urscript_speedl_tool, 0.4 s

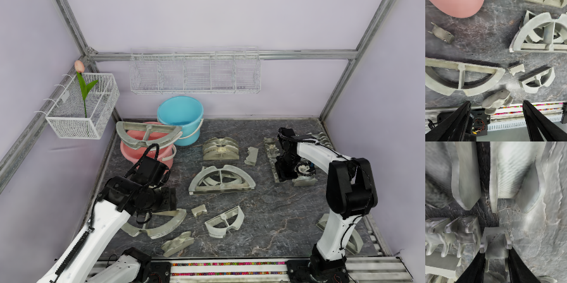R 298 819 478, -4 100 3, 6 4 -100, 32. L -161 677 295, 15 94 31, 98 -18 7, 78. Camera 864, 0 77 64, 100 0 0

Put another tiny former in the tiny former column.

speedl(in_tool([-0.001, 0.001, 0.001, -0.01, 0.01, 0.01]), a=5) # right
rq_move(255) # right
speedl(in_tool([0.001, 0.001, -0.001, 0.00, -0.01, 0.00]), a=5) # left
rq_move(36) # left
